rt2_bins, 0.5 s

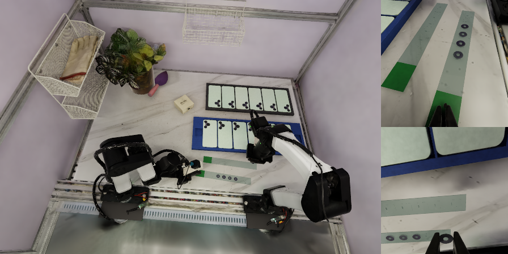R 175 -245 71, -3 -1 -100, -14 -99 1, 13. L 118 -3 14, 16 -86 -49, -98 -18 -1, 2. Camera -158 34 919, 49 1 -87, 7 -100 2

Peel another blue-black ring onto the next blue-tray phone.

0 180 101 128 128 129 128 236 128 128 128 128 128 128 245
